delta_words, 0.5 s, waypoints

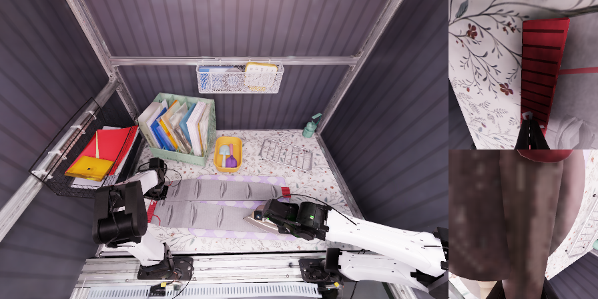R 227 671 217, 9 87 49, 7 -49 87, 25. L -343 770 325, -39 92 2, 92 39 -4, 0. Camera 798, 0 78 63, 100 0 0

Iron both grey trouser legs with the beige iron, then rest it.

R left 76 down 26 near 10 tipnear 6 cw 1 tipleft 2 close 25 L right 6 down 10 near 11 tipnear 1 tipright 1
